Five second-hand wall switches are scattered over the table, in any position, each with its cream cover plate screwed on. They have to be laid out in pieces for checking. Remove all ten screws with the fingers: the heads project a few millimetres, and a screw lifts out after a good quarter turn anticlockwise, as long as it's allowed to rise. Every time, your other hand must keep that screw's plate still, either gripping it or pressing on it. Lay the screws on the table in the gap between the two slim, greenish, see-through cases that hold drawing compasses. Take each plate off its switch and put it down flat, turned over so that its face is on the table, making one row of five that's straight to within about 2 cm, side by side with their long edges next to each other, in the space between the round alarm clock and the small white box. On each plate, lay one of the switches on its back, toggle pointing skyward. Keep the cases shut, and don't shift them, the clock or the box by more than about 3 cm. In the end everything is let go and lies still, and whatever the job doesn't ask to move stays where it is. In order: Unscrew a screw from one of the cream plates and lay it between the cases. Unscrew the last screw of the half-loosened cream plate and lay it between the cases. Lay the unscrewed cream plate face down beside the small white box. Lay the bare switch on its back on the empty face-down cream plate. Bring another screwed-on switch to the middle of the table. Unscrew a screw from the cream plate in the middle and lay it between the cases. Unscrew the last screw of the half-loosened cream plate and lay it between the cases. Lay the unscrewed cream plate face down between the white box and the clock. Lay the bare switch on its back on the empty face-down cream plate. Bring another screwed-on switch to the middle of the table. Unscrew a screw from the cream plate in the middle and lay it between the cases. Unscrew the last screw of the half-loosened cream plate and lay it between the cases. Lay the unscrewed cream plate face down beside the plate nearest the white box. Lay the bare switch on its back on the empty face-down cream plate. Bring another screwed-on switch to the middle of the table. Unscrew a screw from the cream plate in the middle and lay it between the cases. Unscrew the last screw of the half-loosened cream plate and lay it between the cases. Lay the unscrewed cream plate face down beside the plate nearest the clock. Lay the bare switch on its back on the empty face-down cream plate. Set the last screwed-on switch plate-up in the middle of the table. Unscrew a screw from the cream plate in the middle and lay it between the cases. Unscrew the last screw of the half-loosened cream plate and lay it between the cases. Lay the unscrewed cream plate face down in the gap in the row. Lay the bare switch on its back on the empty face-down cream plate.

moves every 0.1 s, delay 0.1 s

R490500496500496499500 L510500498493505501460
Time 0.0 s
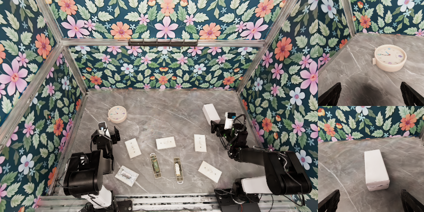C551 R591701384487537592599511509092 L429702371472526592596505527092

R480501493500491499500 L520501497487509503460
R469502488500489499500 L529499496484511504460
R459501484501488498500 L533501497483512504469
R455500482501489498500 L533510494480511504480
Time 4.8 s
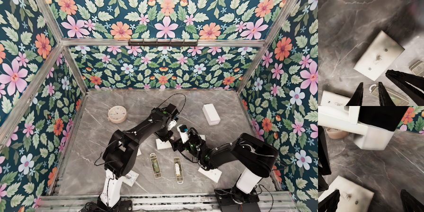C551 R527709366445538574581503558092 L509709359505599509573502432023

L497505492496501502500
L497502495497500501500
L498500497
hold
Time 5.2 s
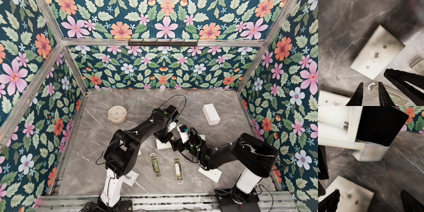C551 R527709366445538574581503558092 L509710357504600505573501431023

hold
hold
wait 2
R500500505 L499500506
R499500510 L498500511501499500500
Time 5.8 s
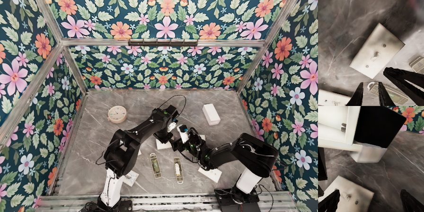C551 R527709366445538575581503558092 L508710357504600504573500431023

R499509509 L499508510
R499519504 L500514510
R501524497499500498500 L500516508502499500500
R502519496498500497500 L499519506501499500500
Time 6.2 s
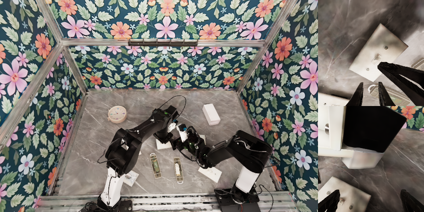C551 R527714369447541574582502558092 L508713357503600503572500431023

R504510495498500498500 L498518505500499501500
R505509495498500497500 L498515505499499501500
R507513493496500495500 L498512505
R508517491495500494500 L498509505500499501500
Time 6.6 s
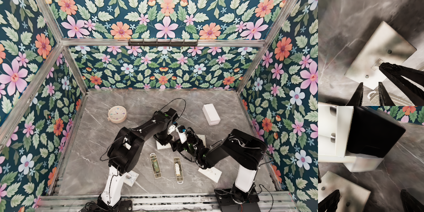C551 R527717369448543573582502558092 L508718357501600501572500431023

R508516492495500494500 L498506505
R508515492495500494500 L498505505
R509515492495500494500 L498505505500499501500
R508515492496500494500 L498506504
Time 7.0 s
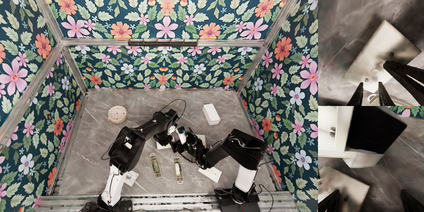C551 R529720368449548572582501558092 L508720357501600500572500431023

R507513492496500495500 L498506504
R507513492496500495500 L498505504
R508513493496500495500 L498505504500499501500
R508513493496500495500 L498505504
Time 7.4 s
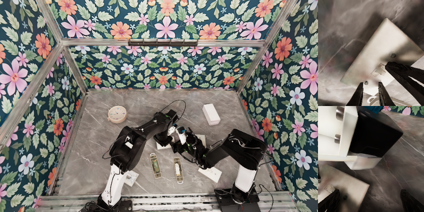C551 R529721368450548572582500558092 L508721357500600499572499431023

R508513493496500495500 L498504504
R507513493496500495500 L498503504
R508512493496500495500 L498503504
R508512493496500495500 L498503504
R507512494497500496500 L498503504
R506511495497500496500 L498503504
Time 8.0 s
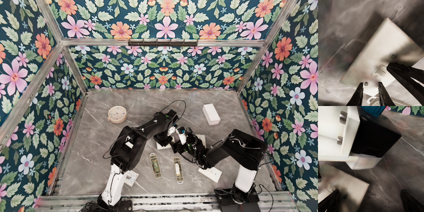C551 R529721367450549571582500557092 L508722357499600498572499431023

R505510495497500496500 L499503503
R505510496497500496500 L499503502
R505510496498500496500 L499503502
R504510496498500497500 L499503502
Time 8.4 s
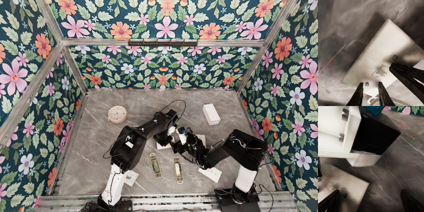C551 R529721367450549571582500557092 L508722357499600498573499431023

R504510496498500497500 L499503502
R504510496498500497500 L499497502501500500500
R504510496498500497500 L499491501502500499500
R504510496498500497500 L498491503
R504510496498500497500 L497491505
R504510497498500497500 L497493504
R504510497498500497500 L498494503
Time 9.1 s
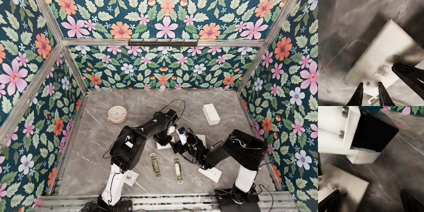C551 R529721367450549571582500557092 L507722358500600498573499432023

R504510497497500496500 L500498502
R504510497497500496500 L501501501
R504510497498500497500 L501504501
R504510497498500497500 L500506500
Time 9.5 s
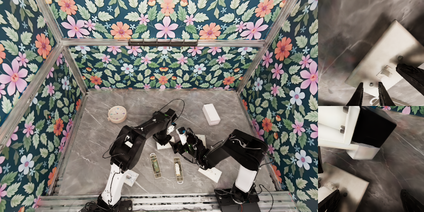C551 R529721367450549571582500557092 L507722358500600499573499432023

R504510497498500497500 L500506499
R504510497498500497500 L499506498
R504510497498500496500 L499506498
R504510497497500496500 L499506498
R504510497497500497500 L499506498
R504510497498500497500 L499506498
R504510497498500496500 L499506498
R503510497498500497500 L499506498
R504510497497500497500 L499506498500501500485
R504510497497500497500 L499506498500501500485
